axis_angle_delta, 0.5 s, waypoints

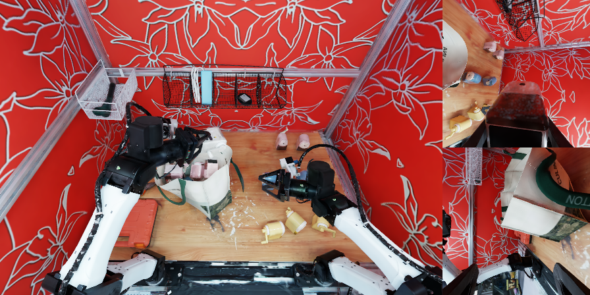R 241 -86 253, 32 91 -25, 8 -29 -95, 81. L 282 121 428, 61 -72 -32, 8 -34 94, 53. Camera -135 67 880, 65 0 -76, 0 -100 0

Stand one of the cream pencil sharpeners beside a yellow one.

right position: -9.8 0.5 4.5; rotation: 0.70 0.39 0.59 22.0; gripper: 8.2
left position: -8.7 -7.3 -10.2; rotation: -0.22 0.19 -0.96 30.4; gripper: 1.3
